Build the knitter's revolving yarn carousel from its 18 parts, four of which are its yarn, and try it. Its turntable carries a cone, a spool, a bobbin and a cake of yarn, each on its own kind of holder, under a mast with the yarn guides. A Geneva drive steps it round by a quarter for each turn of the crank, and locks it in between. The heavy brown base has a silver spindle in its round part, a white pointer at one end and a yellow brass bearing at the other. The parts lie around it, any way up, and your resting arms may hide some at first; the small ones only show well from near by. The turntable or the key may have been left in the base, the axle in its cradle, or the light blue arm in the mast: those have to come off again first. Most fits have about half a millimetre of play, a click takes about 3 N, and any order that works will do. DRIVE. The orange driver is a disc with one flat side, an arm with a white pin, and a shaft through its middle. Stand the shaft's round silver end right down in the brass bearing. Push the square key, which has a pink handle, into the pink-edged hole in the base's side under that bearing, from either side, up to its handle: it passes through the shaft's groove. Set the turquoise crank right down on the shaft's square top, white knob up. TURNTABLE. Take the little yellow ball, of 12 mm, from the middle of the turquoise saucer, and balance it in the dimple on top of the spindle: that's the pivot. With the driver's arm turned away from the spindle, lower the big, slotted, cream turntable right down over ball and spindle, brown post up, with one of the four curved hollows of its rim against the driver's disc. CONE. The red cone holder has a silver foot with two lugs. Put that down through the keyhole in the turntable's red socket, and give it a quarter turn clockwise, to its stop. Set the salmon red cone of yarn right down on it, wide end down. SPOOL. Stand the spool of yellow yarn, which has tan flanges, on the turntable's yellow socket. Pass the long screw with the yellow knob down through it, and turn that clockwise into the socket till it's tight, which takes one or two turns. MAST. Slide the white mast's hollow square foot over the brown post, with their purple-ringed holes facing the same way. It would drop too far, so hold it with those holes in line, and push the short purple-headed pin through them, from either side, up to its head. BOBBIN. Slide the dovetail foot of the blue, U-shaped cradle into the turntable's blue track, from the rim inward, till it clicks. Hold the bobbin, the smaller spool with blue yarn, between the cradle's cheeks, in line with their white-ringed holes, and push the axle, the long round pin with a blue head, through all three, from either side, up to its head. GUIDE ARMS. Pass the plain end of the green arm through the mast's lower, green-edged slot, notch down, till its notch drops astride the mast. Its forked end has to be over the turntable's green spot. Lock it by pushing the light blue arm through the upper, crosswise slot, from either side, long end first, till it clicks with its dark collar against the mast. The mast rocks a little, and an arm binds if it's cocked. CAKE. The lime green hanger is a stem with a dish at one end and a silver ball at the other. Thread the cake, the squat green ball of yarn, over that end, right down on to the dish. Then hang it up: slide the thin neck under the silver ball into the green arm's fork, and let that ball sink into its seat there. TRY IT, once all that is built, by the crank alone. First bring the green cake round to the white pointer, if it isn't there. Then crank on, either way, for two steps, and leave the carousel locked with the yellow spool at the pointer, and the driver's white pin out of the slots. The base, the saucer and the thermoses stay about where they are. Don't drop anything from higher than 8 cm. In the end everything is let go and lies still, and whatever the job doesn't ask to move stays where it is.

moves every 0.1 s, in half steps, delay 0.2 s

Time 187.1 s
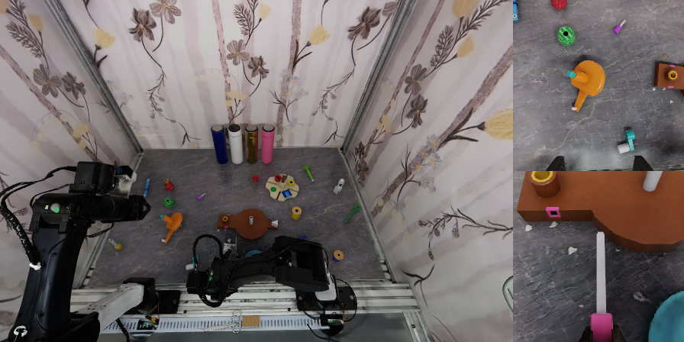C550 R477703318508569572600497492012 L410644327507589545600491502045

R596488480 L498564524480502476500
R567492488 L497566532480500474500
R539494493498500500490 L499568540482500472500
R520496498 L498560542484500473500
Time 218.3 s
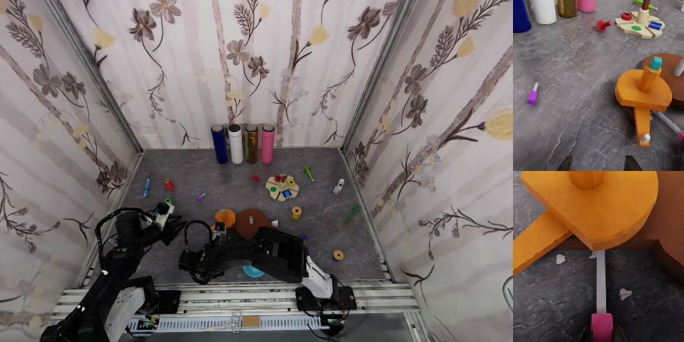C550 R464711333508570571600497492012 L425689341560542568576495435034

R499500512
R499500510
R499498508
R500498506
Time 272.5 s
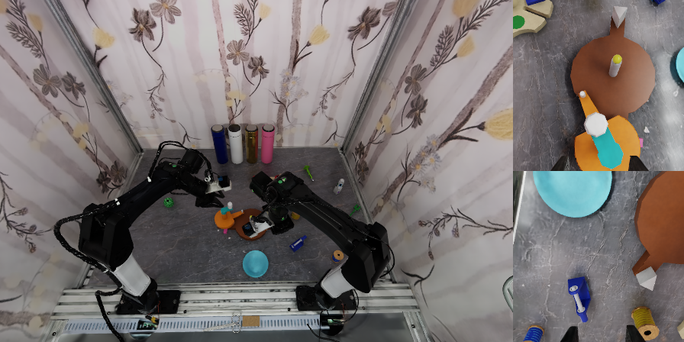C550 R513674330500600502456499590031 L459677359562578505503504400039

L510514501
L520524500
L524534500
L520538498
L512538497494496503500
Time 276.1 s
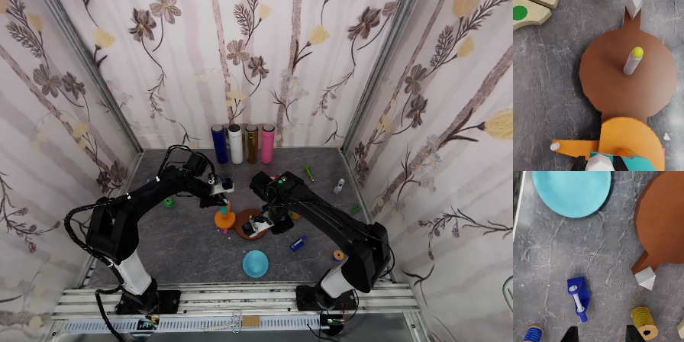C550 R513674330500600502456498590031 L460686363562578506504504400018

L470504479
L468504477
L472504474498500504490
L474506470
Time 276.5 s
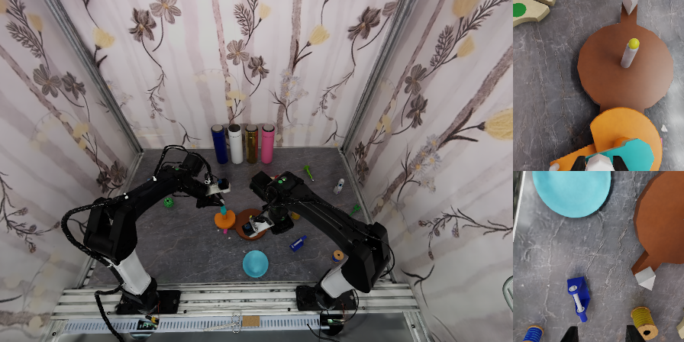C550 R513674330500600502456498590031 L457686362563577505503504400018

L477506468
L482506472
L486506477498500506490
L488506481496500506490
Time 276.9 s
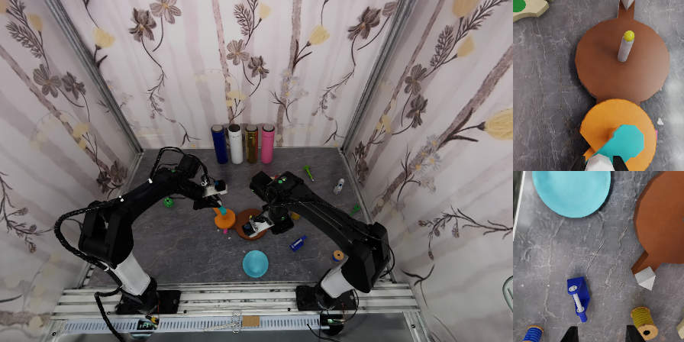C550 R513674330500600502456498590031 L455685361563577506504505400018

L488506481496500506490
L487506483496500506490
L489506483496500506490
L489506485
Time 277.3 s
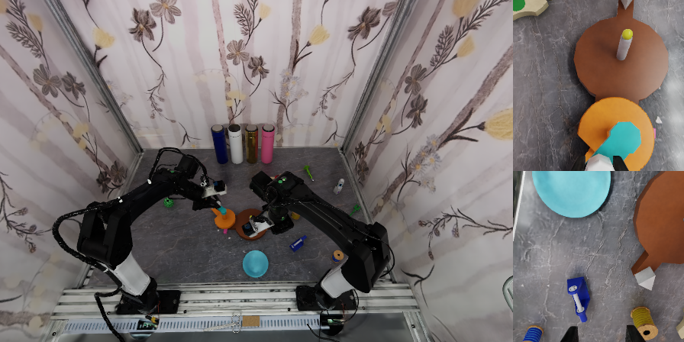C550 R513674330500600502456498590031 L454685360563577506504505400018

L491506487
L495506492
L497506494
L498506498
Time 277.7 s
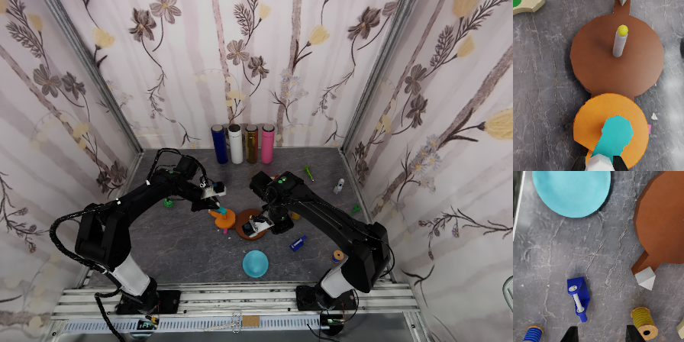C550 R513674330500600502456498590031 L453685359562578506504505400018

L498506500
L498506500
L498506500
R501502506502512500522 L498506500498500500514
R501502512502524500522 L498506500498500500512
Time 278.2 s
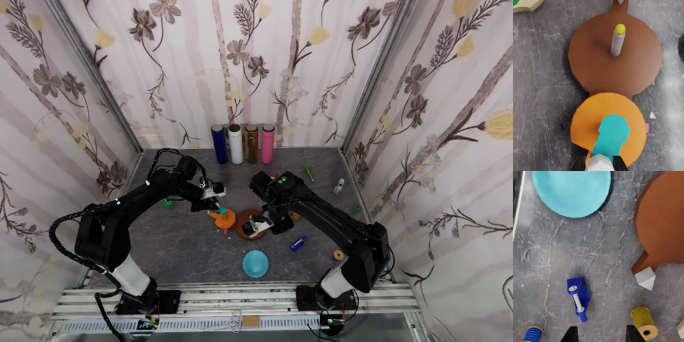C550 R513674330500600502456498590031 L453685358562578506503505400018

R502502520504538500512 L493496493496500502511
R506504529506548500500 L492476497498502498500
R507504533506554499500 L475452510502496494500
R507504533508554499500 L456428524507490493500
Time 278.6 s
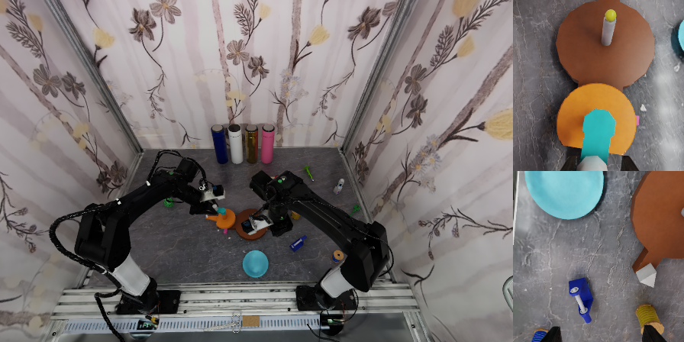C550 R513674331500600502466498594053 L451687355559581501503500400029

R506502527508544499500 L461424533511488491500
R508502527508540499500 L457416537515482491500
R508502527506540499500 L455416534517478489500
R510502529506540497500 L449416538517474491500
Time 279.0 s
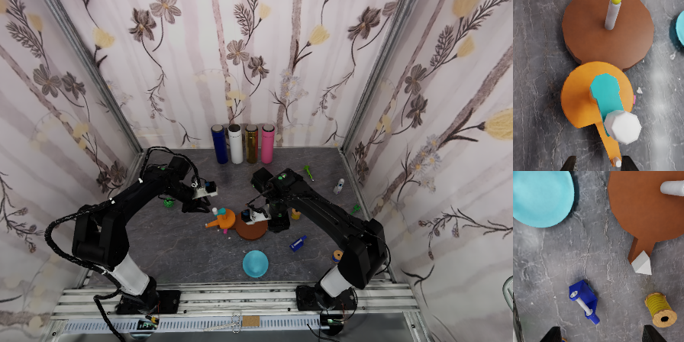C550 R513675335501600504488496599053 L444684356558582502509496400029

R509502531508544497500 L467428535517482491500
R511502533508550499500 L492442529517490491500
R513502537510554499500 L504456522515496491500
R513502539510558499500 L506460521513496491500
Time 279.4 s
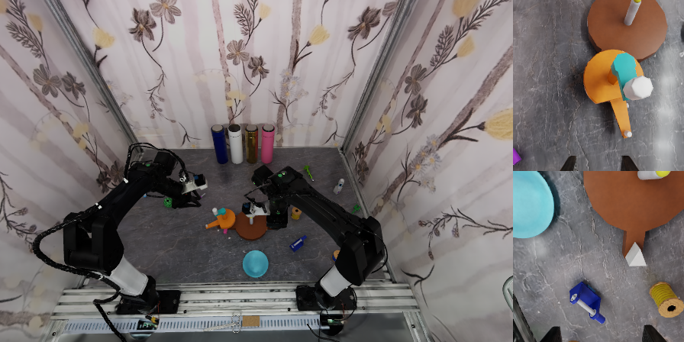C550 R513676338502600505508495600053 L436678358557581510519499402029

R513504541510558499500 L506460521513496491500
R513504541512560499500 L506460521513496491500
R515504541512560499500 L506462519513498491500
R515502541512560499500 L507470517511498493500
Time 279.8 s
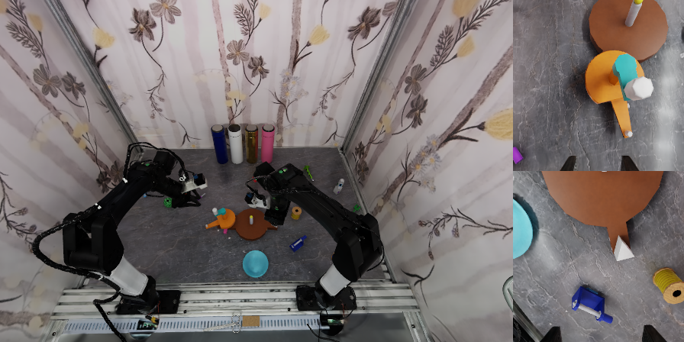C550 R515676343503600507534493594053 L436677358557581511519499402029

R515502541512560501500 L507482511506500495500
R514502543512560501500 L506494504
R514502543512558501500
R514500547512558499500
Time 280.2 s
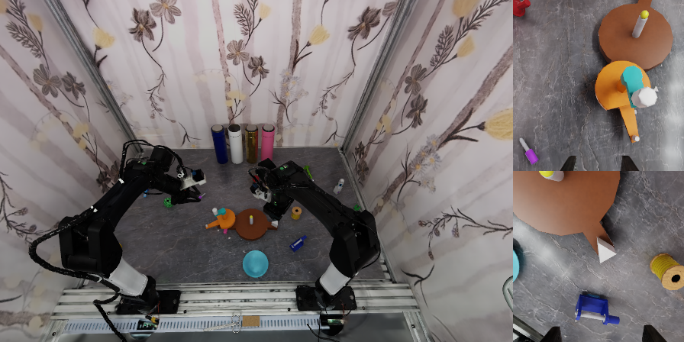C550 R516677348505600508559490580053 L437673360559579515520504402029

R511498555512558499500
R509498559512560499500
R509498565514560499500
R508498567514560499500
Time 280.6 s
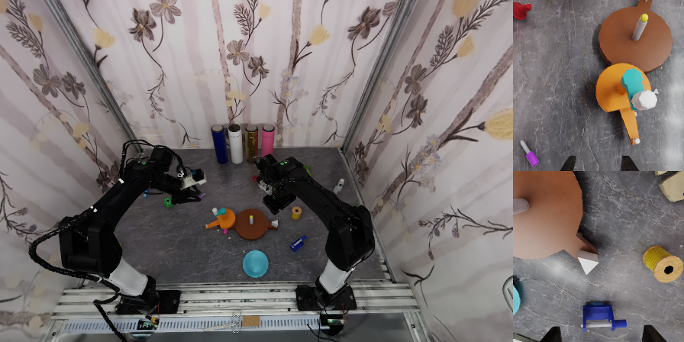C550 R517678354506599510578489561053 L437673361560579516520504402029

R510498571514560499500
R510498573514560501500
R514500573514560499500
R514502569512560499500
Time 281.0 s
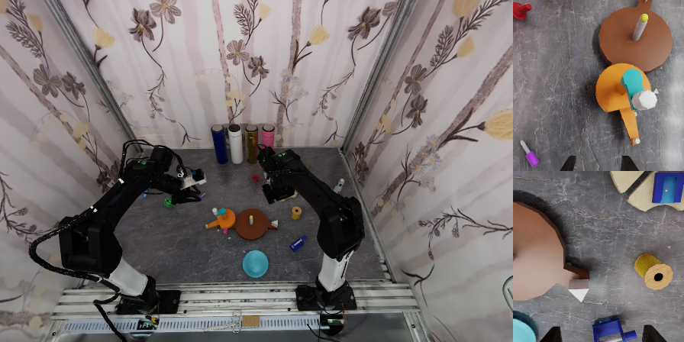C550 R517678364508599512592488537053 L437673361560579516520504402029

R516504570512560499500
R519506566512560499500
R525510562510560499500
R527510562510560499500
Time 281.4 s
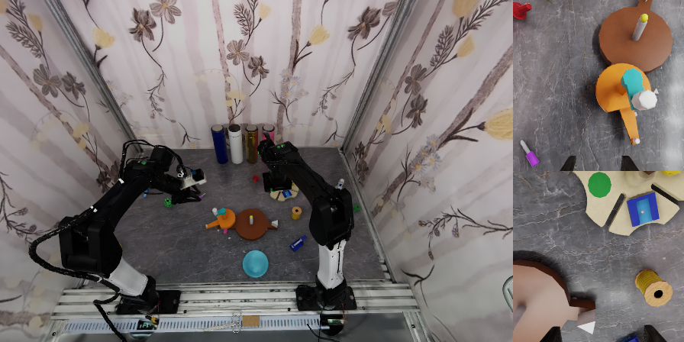C550 R517678376509599514599490509053 L437673361560579516520504402029

R527512562510558499500
R529514561512558497500
R529516561512558497500
R531518561512560499500
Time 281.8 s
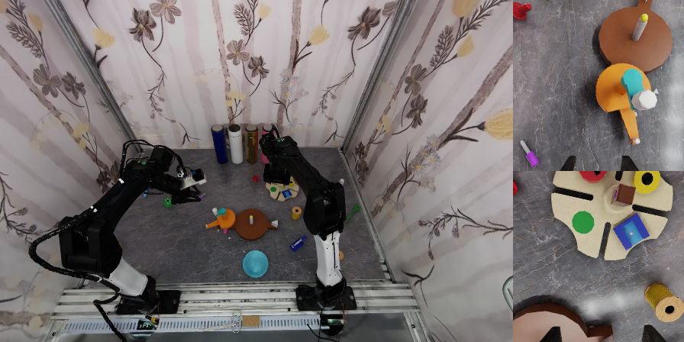C550 R519680386510598516598493481053 L437673361560579516520504402029

R533524567514556499500
R533530565514550499500
R528526550512538497500
R525530540510526495500
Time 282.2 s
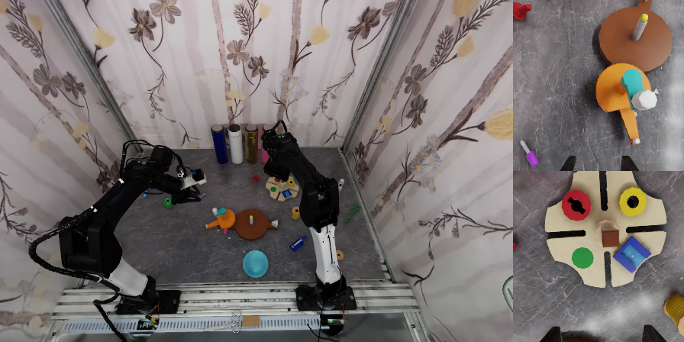C550 R522683395512598517590497456053 L437673361560579516520504402029

R522528530508518495500
R522530526508514495500
R522534520505510492500
R523538516503508492500
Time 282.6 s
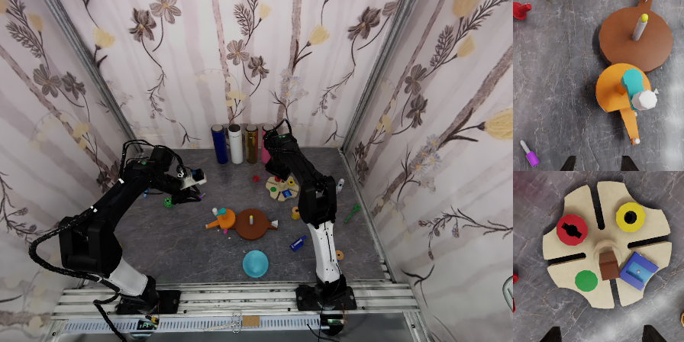C550 R523687399512598518584500445053 L437673361560579516520504402029

R523536514501508492500
R523534512501508490500
R523534510501506490500
R523534510501506490500
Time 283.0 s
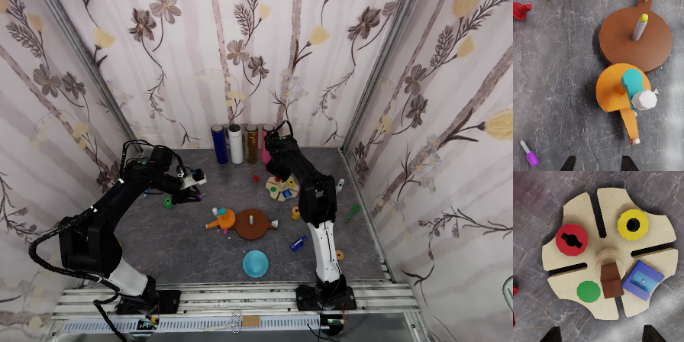C550 R524690401512597519582501443053 L437673361560579516520504402029

R521530508501506490500
R521524508501506492500
R520520506501504492500
R520518504501504492500
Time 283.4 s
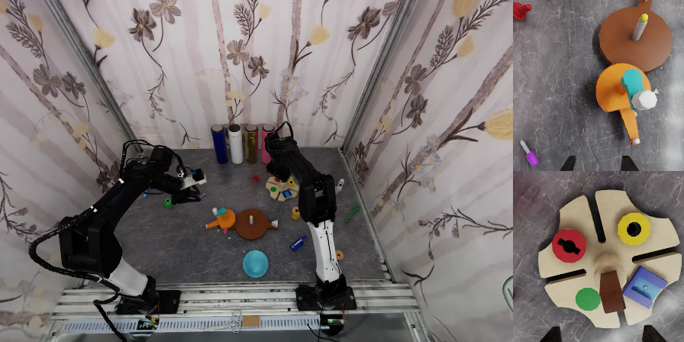C550 R525692402513597519581501442053 L437673361560579516520504402029

R518518501499504490500
R518518501499504490500
R516514501499502492500
R512510501
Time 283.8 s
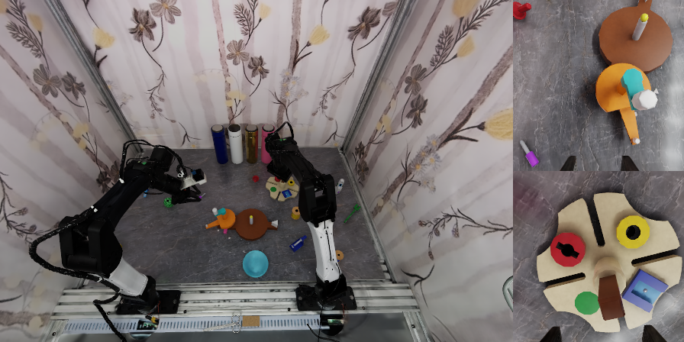C550 R526693402514597519581500441053 L437673361560579515520504402029

R508504501
hold
hold
hold
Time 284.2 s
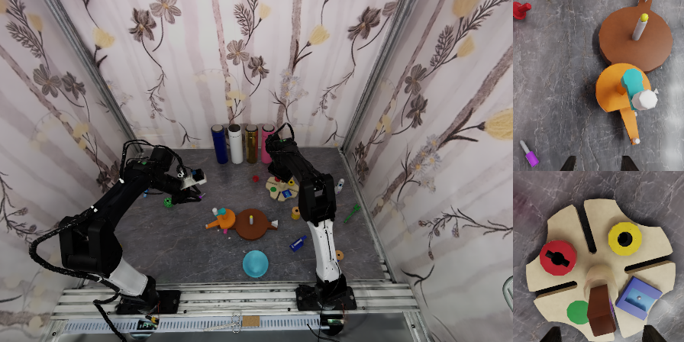C550 R527694402517597518580498440053 L437673361560579515520504402029

hold
R502522504
R503540506
R507550511
R505542512
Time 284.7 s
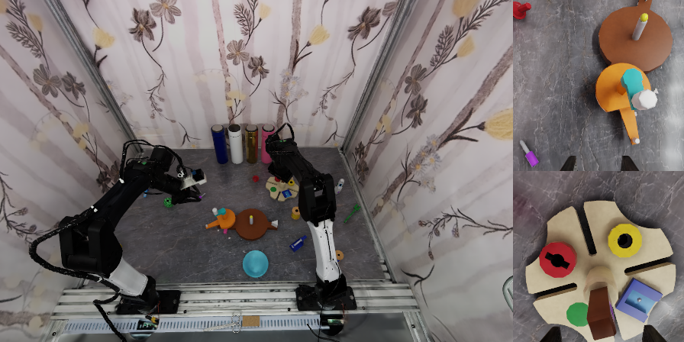C550 R528696402517597518580497440053 L437673361560579515520504402029

R503530516
R501520516506498500500
R499516514
R501518510
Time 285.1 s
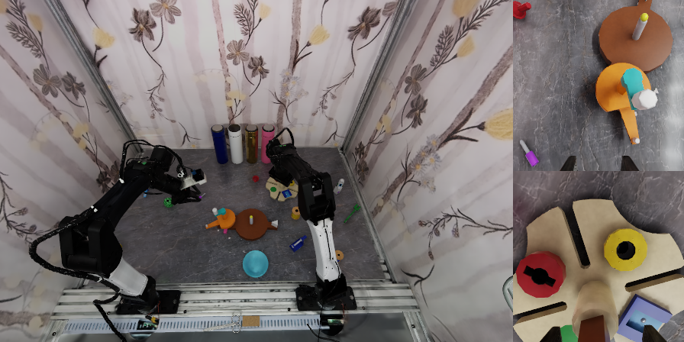C550 R529703403518597517579496439053 L437673361560579515520504402029

R501516510
R503516508
R503518508
R503514506
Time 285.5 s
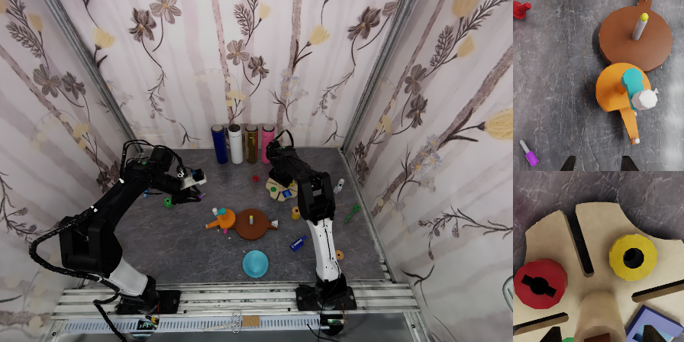C550 R529706404518597518579497439053 L437673361560579515520504402029

R501508506
R500502506
R500500504
hold
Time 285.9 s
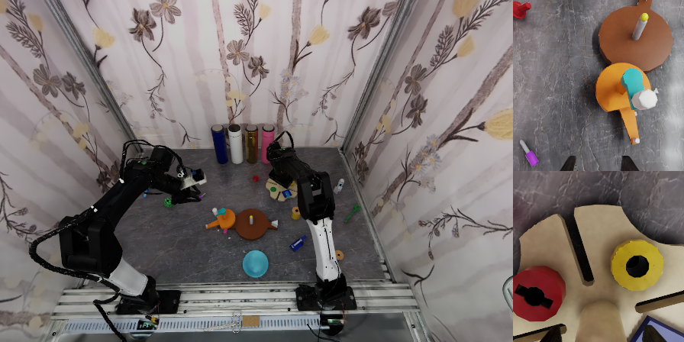C550 R529708405518597518579497439053 L437673361560579515520504402029

hold
hold
hold
R500498502500500500460
R500498502500500500460
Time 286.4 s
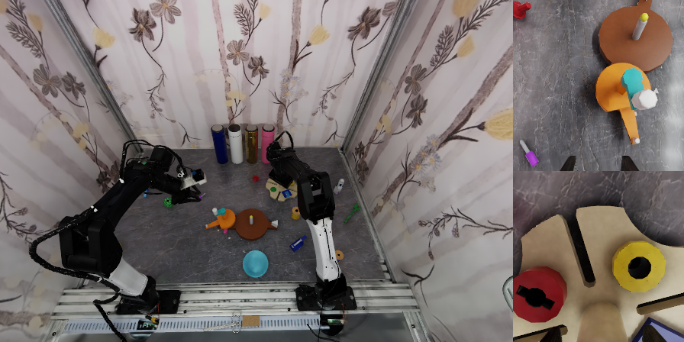C550 R529708405518597519580497440053 L437673361560579515520504402029

R500498502500500500465
R500496502500500500472
R500496502500500500472
R500496502500500500472
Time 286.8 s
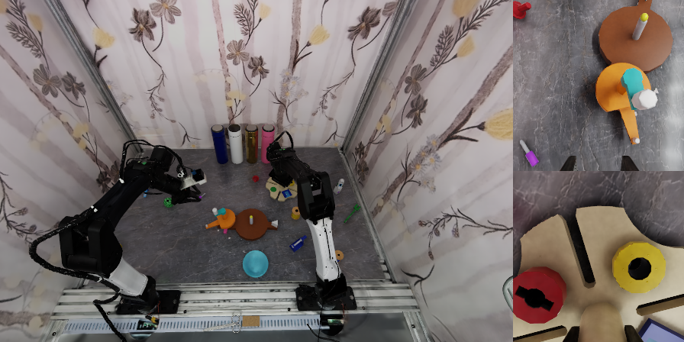C550 R529708405518597519580497440029 L437673361560579515520504402029

hold
hold
R499488492496498500490
R497478484494494500490
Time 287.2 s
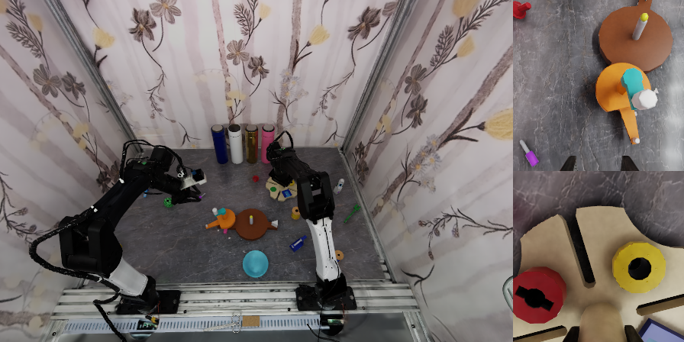C550 R529708405518597519580497440029 L437673361560579515520504402029

R490454479492484499490
R482430476490474499490
R470420479492460501490
R462420479494450503490
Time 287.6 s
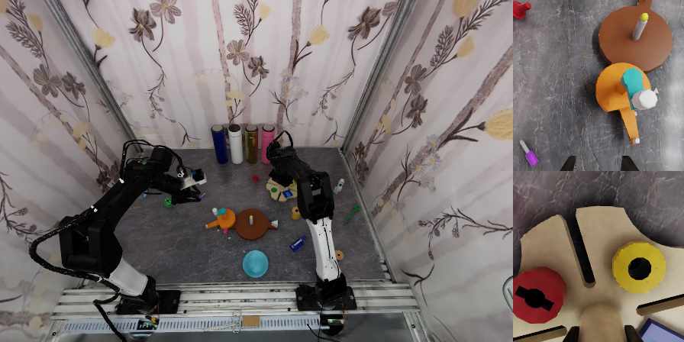C550 R530707404519597515582493443029 L437673361560579515520504402029

R453434468492444505490
R449434462490440505490
R449426466493440507490
R450418470497440508490
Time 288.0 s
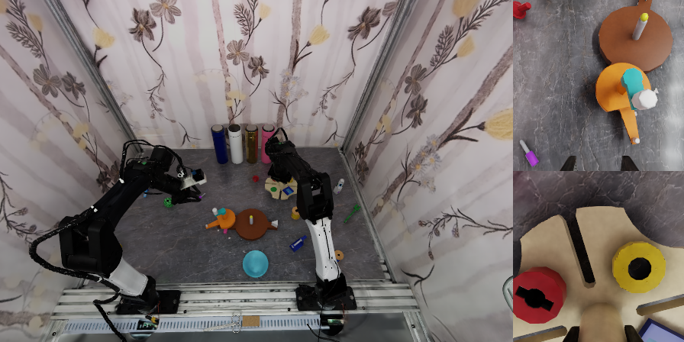C550 R527701402517598513592489462029 L437673361560579515520504402029

R453418466497442510490
R453414462499442510490
R453410462499440512490
R453408460501440512490
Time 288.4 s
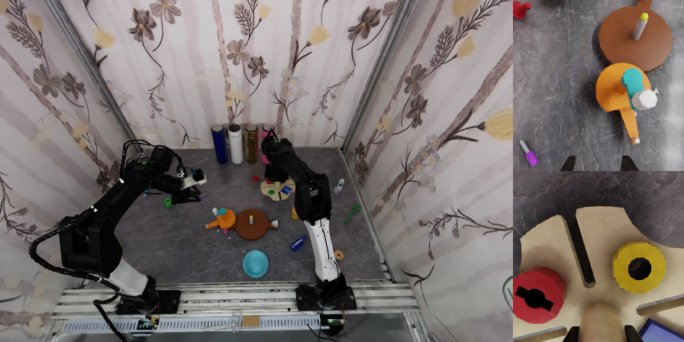C550 R521697398513599510599488489029 L437673361560579515520504402029

R453410460501440512490
R454412456501440512490
R454414454501440512490
R456414452501440514490
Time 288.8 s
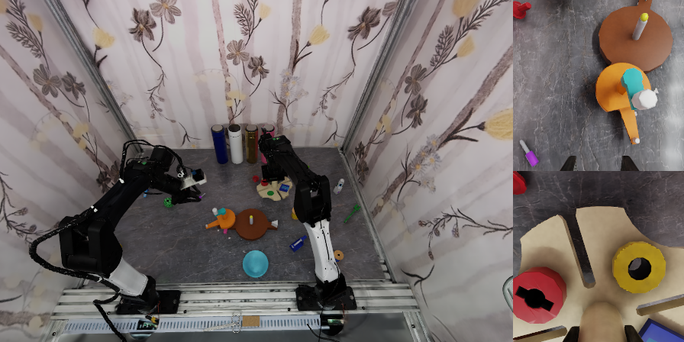C550 R516691394509599509598490516029 L437673361560579515520504402029

R458414450501440514490
R458414450501440514490
R458418452503440516490
R458422450503440516490
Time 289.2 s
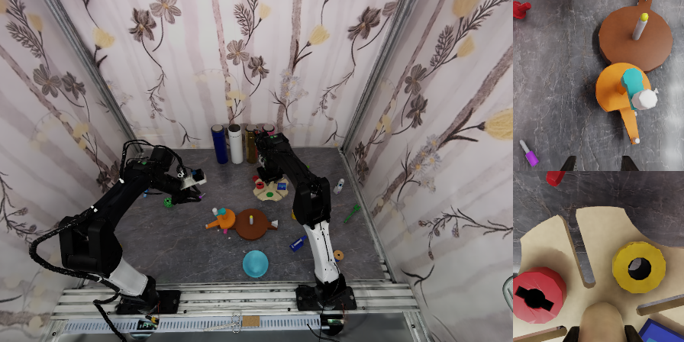C550 R512685389505600507590493543029 L437673361560579515520504402029

R458430450505440516490
R456436452504440518490
R456442452506440519490
R458452448504440518490
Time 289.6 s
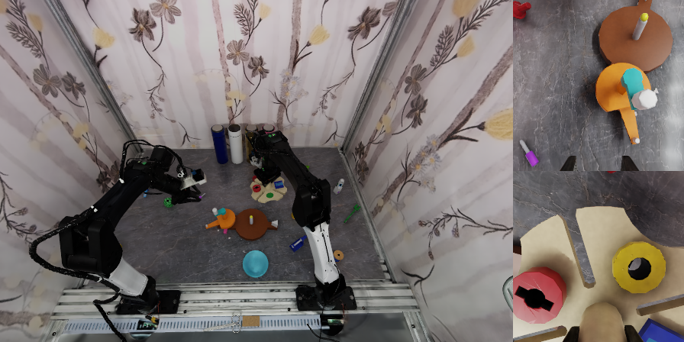C550 R507681384501600506575496566029 L437673361560579515520504402029

R460462445503440516490
R458468448502440518490
R458468450504440518490
R458468450504440520490
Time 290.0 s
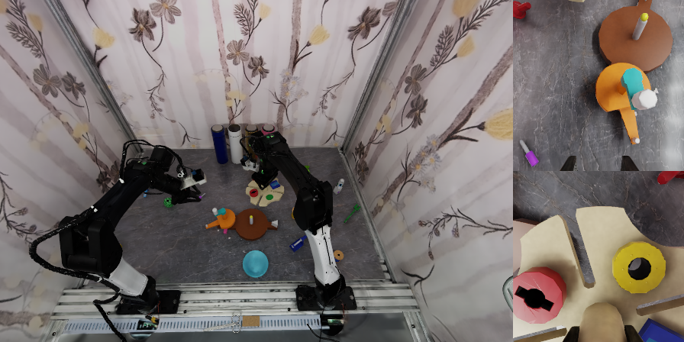C550 R503678379496600504555499584029 L437673361560579515520504402029

R458466448504440522490
R458466446504440522490
R460466445504440522490
R461468443504440522490
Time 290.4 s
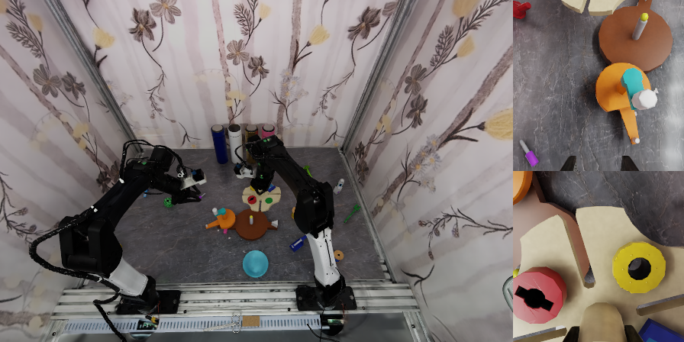C550 R500679373492600501530502595029 L437673361560579515520504402029

R461468443504440524490
R463470443504440524490
R465470443506442525490
R465470441506444525490
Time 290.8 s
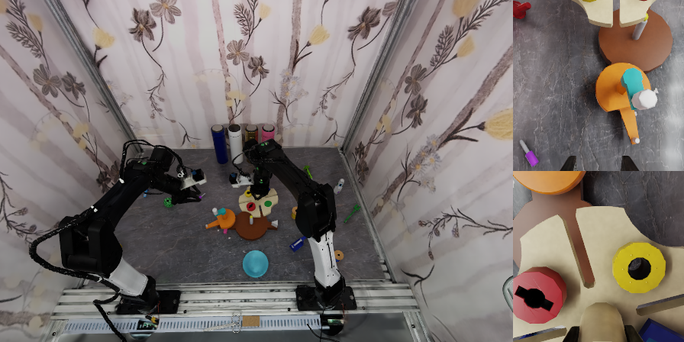C550 R497680367488599497503503600029 L437673361560579515520504402029

R465474443506444527490
R464478445506446527490
R470488451504458524490
R473494458502470520490
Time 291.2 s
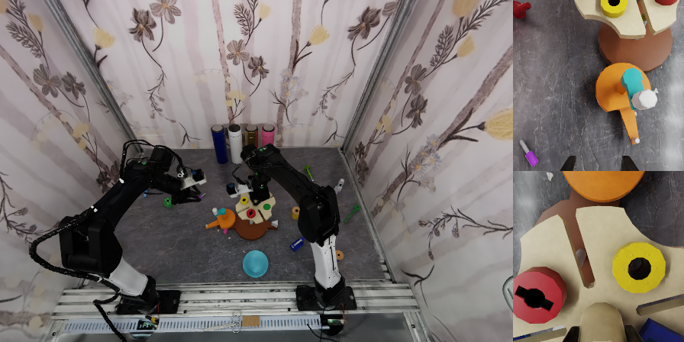C550 R494680361485599495477502597029 L437673361560579515520504402029

R477494466500478518490
R478490470500484518490
R480486472500488518490
R482486470499490516490
